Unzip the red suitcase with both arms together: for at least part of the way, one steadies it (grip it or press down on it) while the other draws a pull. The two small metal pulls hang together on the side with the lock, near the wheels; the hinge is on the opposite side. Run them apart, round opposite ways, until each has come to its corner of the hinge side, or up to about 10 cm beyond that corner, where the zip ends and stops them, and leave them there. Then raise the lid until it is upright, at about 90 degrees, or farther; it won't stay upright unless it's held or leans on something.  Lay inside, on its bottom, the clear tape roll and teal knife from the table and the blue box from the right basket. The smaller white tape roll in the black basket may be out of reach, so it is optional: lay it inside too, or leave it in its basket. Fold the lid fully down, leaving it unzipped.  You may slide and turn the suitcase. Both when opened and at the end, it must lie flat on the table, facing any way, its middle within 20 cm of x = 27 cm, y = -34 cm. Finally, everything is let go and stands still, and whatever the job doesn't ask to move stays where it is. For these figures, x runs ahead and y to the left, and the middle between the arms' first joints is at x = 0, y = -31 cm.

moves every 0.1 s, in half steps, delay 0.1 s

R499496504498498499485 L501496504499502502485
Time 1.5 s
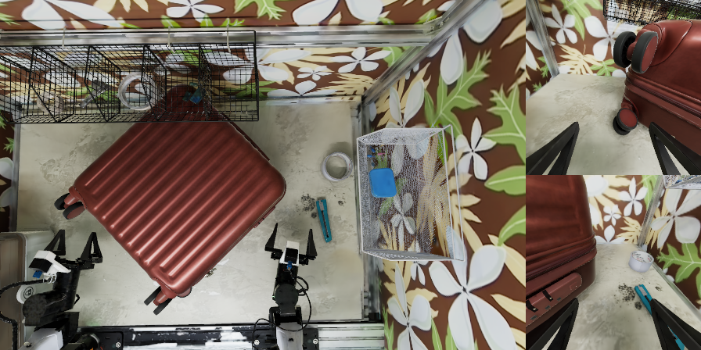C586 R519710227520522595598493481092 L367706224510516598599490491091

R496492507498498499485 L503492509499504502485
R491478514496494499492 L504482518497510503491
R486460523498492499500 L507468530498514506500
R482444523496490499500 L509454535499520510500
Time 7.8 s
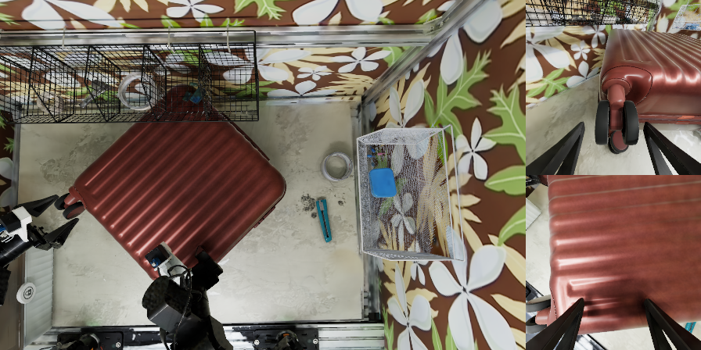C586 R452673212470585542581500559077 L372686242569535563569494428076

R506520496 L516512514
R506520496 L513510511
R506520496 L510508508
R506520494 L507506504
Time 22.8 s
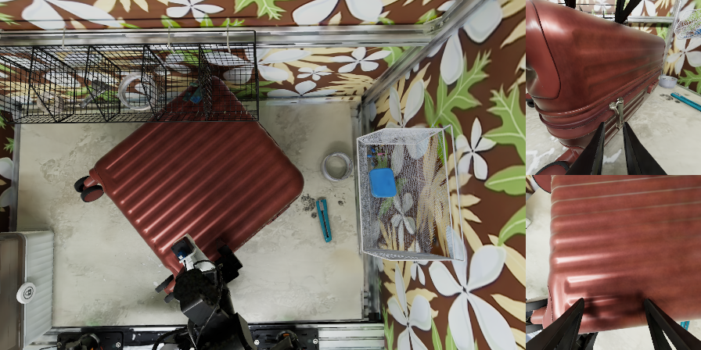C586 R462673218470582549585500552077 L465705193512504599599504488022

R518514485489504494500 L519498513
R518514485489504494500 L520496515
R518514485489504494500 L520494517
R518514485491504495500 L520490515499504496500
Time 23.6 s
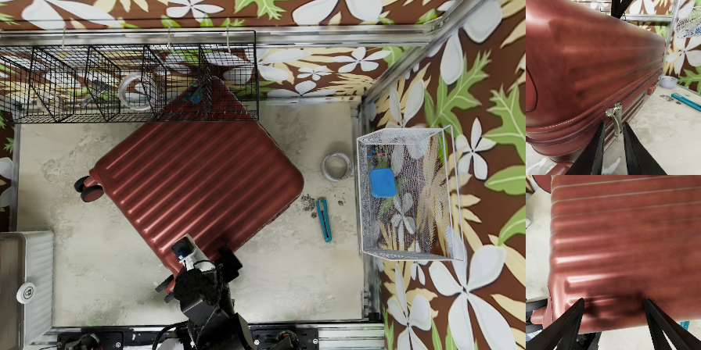C586 R462673218470582549585500552077 L467706197514504599599504486022

R518514485489504494500 L512494502
R518514485489504494500 L512494502
R518514485489504494500 L510496501
R518514485489504494500 L508498501
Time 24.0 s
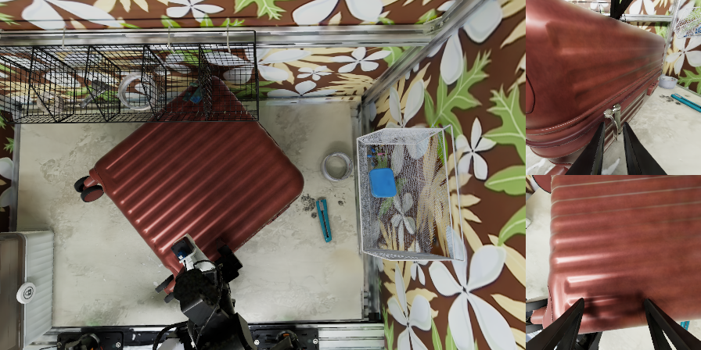C586 R462673218470582549585500552077 L468706197514504599599504486022

R518514485489504494500 L504500499
R518514485491504495500
R518514485491504495500
R518514485489504494500
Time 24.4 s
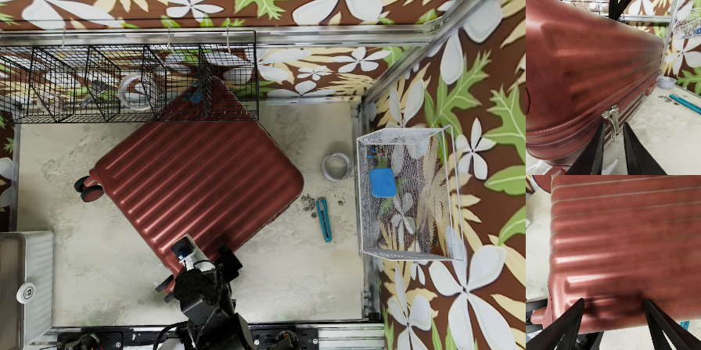C586 R462673218470582549585500552077 L468705197514505599599503485022

R518516485489504494500
R518514485491504495500 L500500500500500500478
R518514485489504494500 L500500500500500500478
R518516485490504492500 L500500500500500500492
R518514485489504494500 L497500501501500503493
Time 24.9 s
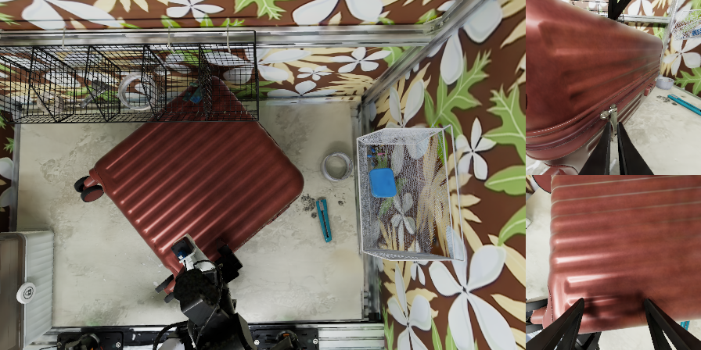C586 R462673218470582549585500552077 L469705197515505599599502485007

R518514485491504495500 L498500499501500503493
R518514485491504495500 L498500499501500503493
R518514485489504494500 L491500495
R518516485489504494500 L487500489501502503493
R518514485489504494500 L475500481501506503493
R518514485491504495500 L465500473501508503493
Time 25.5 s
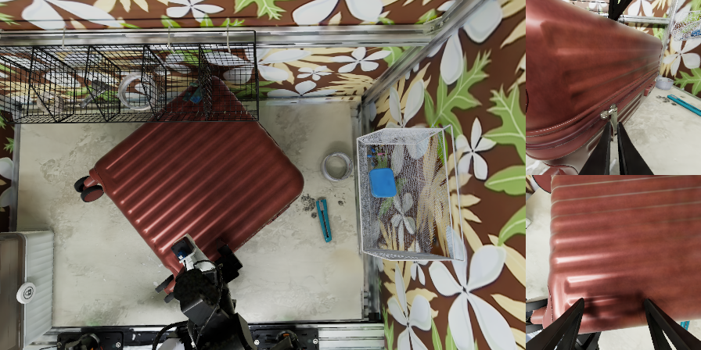C586 R462673218470582549585500552077 L468705197516504599599501484007

R518514485491504495500 L452500467503510505493
R518514485489504494500 L444500467503510505493
R518514485489504494500 L436498470503510503493
R518514485489504494500 L430498475503510503493
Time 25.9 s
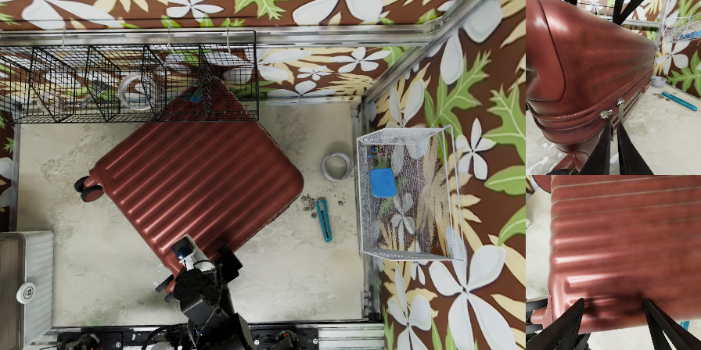C586 R462673218470582549585500552077 L463705192524503597597501476007

R518514485491504495500 L426498482503508503493
R518514485489502494500 L423498489503508503493
R518514485489504494500 L422496499503506503493
R518514485489504494500 L419496509503506503493
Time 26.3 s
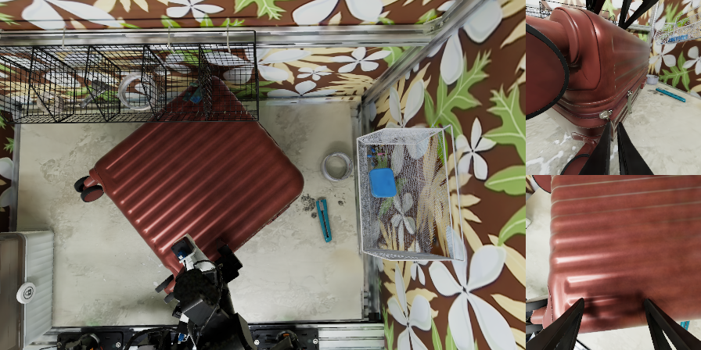C586 R462673218470582549585500552077 L455705189534502594594501466007

R518514485492504493500 L420496520503508503493
R518514485489504494500 L421496528501510504493
R518514485489504494500 L424496538499512504493
R518514485489504494500 L429496544498516506493
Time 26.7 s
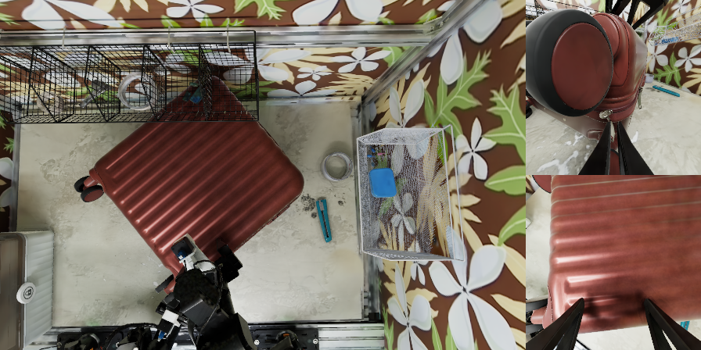C586 R462673218470582549585500552077 L445705190544502590590501456007

R518514485491504495500 L434496554499518504493
R518514485491504495500 L441496556499520504493
R518514485489504494500 L442496559499516504493
R518514485489504494500 L442498559499514504493
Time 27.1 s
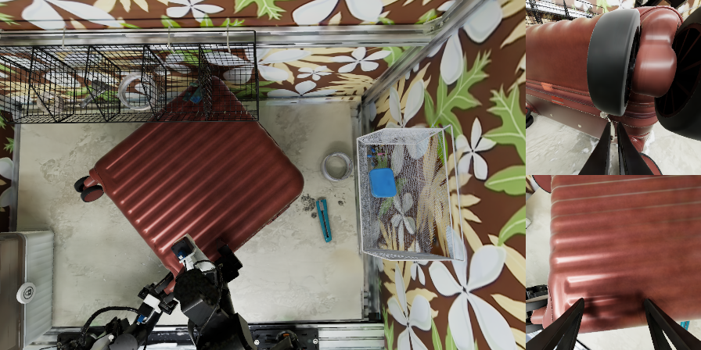C586 R462673218470582549585500552077 L435705199552504585585501448007

R518514485491504495500 L460498539499508502493
R518514485489504494500 L456498542499502502493
R518514485489504494500 L450498549497496503493
R518514485489504494500 L453498546497494503493
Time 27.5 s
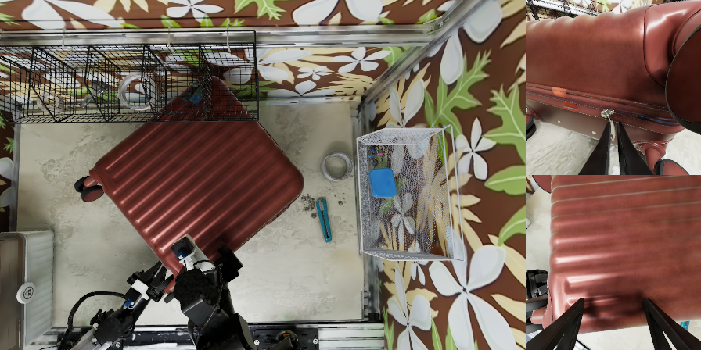C586 R462673218470582549585500552077 L429705207557505582582501443007

R518514485491504495500 L446498554497490501493
R518514485491504495500 L439498562499484502493
R518514485489504494500 L442498559499482502493
R518516485489504494500 L435498569500478500493
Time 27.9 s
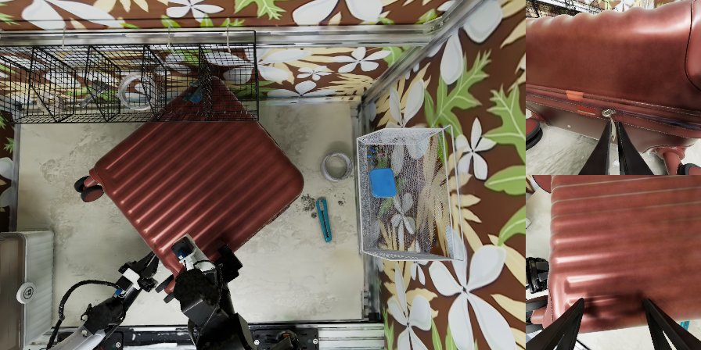C586 R462673218470582549585500552077 L423705213559506581581501441007

R518514485489504494500 L429498575501476498493
R518514485489504494500 L436498567501478498493
R518514485489504494500 L432498570503480499493
R518514485491504495500 L432498572503484497493
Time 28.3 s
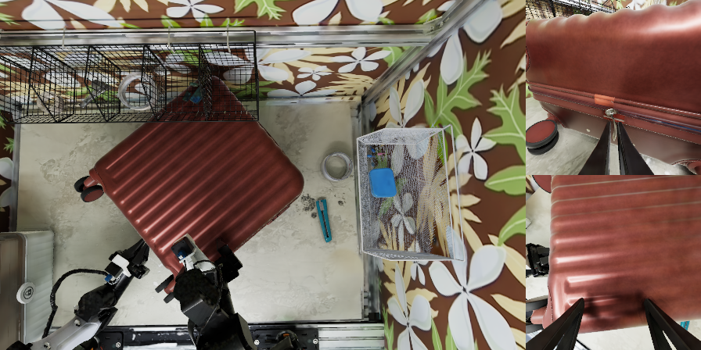C586 R462673218470582549585500552077 L416705222555506583583501445007

R518514485491504495500 L439498562503486497493
R518514485491504495500 L439498564506490496493
R517516487490504492500 L436498567506494496493
R517514487490504492500 L442498559506494496493
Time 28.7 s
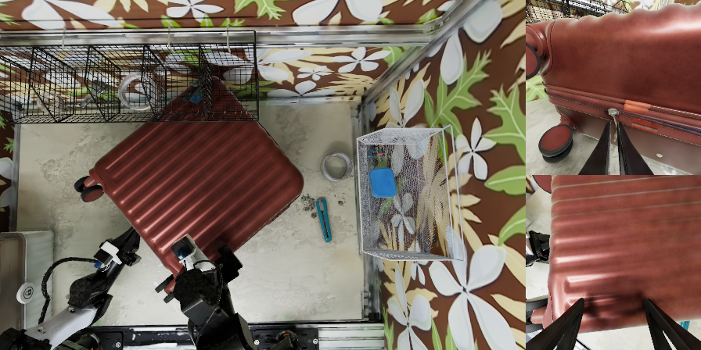C586 R462673218470582549585500552077 L409705230554503584584501446007

R518514485489504494500 L442498561504500495493
R518514485491504495500 L439498562504506495493
R517514487491504495500 L448498554504506495493
R517516487490504492500 L448498556504510495493
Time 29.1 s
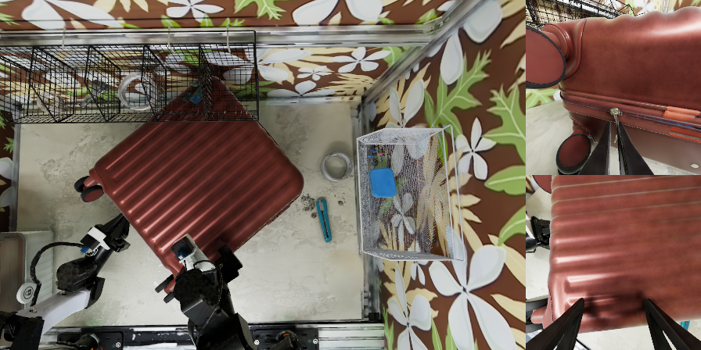C586 R462673218470582549585500552077 L401705240558499582582501442007

R517516487490504492500 L445498558504516493493
R517514487489504494500 L455498546502514494493
R517514487491504495500 L456498544502516494493
R518514485492504493500 L459498541503518492493
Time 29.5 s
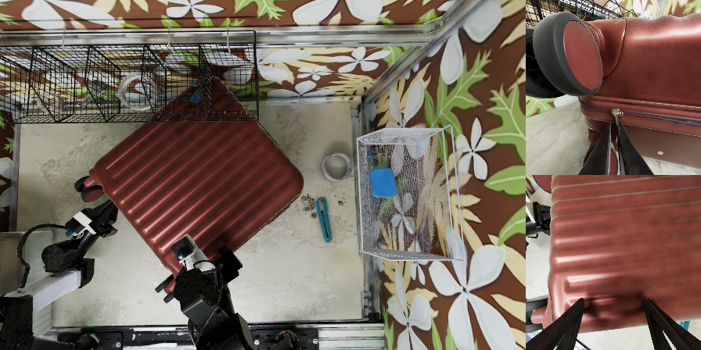C586 R462673218470582549585500552077 L394706249565496576576501435007

R517514487492504493500 L458498549503522492493
R517516487490504492500 L460498550503524491493
R517516487490504492500 L473498550503524492493
R517514487489504494500 L481498551501524492493
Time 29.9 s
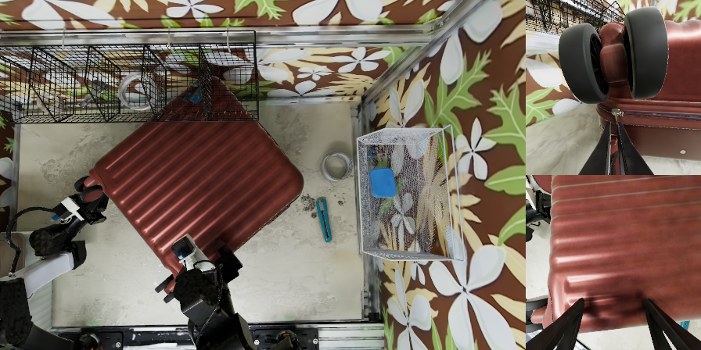C586 R462673217470582549585500552077 L387706258573492568568501427007

R518514485489504494500 L492498550501524492493
R518514485490504492500 L498500550501522490493
R517514487492504493500 L506500546501518492493
R517514487491504495500 L510500541499512491493
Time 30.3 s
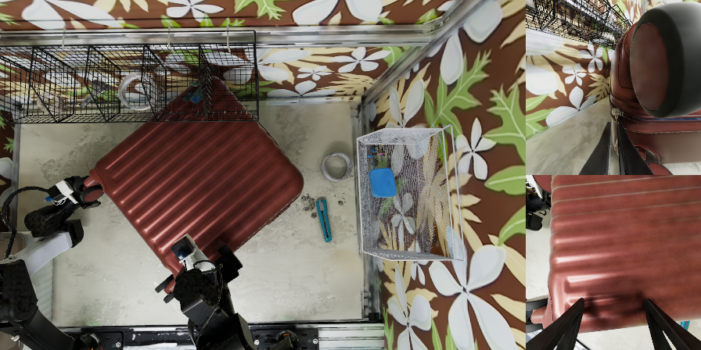C586 R462673217470582549585500552077 L385706267580487558559501419007

R517516487489504494500 L510500533498508493493
R518516485490504492500 L509500522498504493493
R517514487492504493500 L510500520497500495493
R517514487490504492500 L510500520497500495493
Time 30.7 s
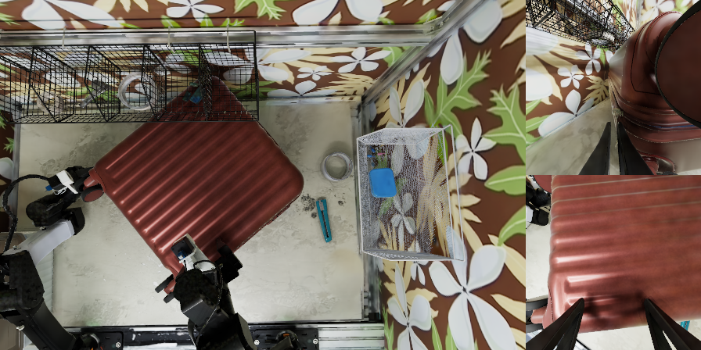C586 R462673217470582549585500552077 L386705272583485553554501416007

R517514487489504494500 L511500523497498495493
R517514487491504495500 L511500525498498493493
R518514485492504493500 L511502525498496493493
R517516487490504492500 L510500527498496493493
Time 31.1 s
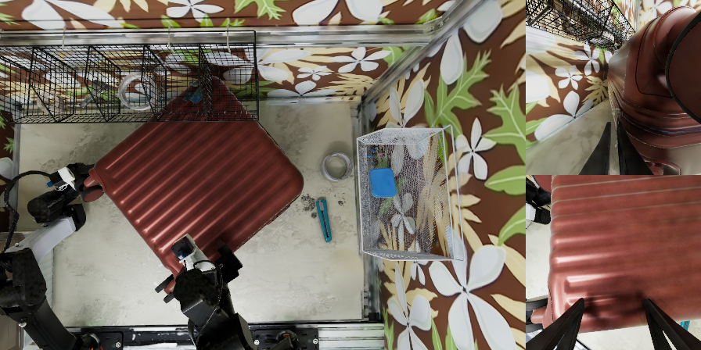C586 R462673217470582549585500552077 L387705274584485551552501415007

R517516487490504492500 L507502523497494495493
R518514485489504494500 L504502518497494495493
R517514487491504495500 L503502516497492495493
R517514487492504493500 L504502514497492495493
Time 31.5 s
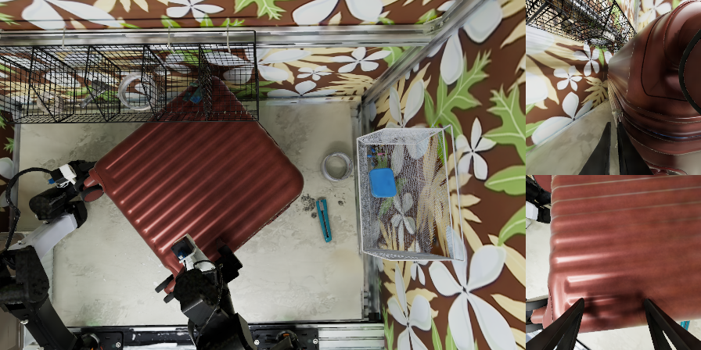C586 R462673217470582549585500552077 L388705275585484550551501414007

R517514487490504492500 L502502513497492495493
R517514487489504494500 L502502513497492495493
R517514487492504493500 L502502513497492495493
R517514487492504493500 L500502513497492495493
R517514487489504494500 L499502510497494497493
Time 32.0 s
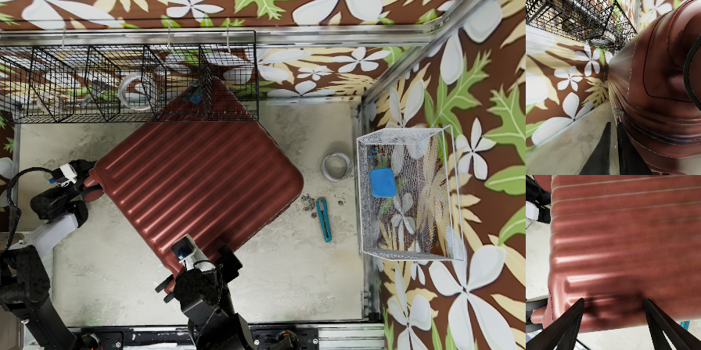C586 R462673217470582549585500552077 L389705276584484551552501415007

R517514487489504494500 L497502508497496497493
R518516485490504492500 L496502505
R518514485492504493500 L495502503
R517514487492504493500 L495502503
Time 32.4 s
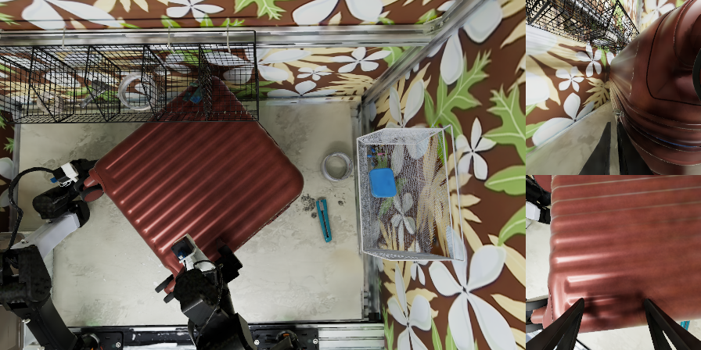C586 R462673217470582549585500552077 L389705277583483553554501416007

R517514487489504494500 L496502501
R517514487490504492500
R517516487490504492500
R518516485489504494460 L498502499496500499514
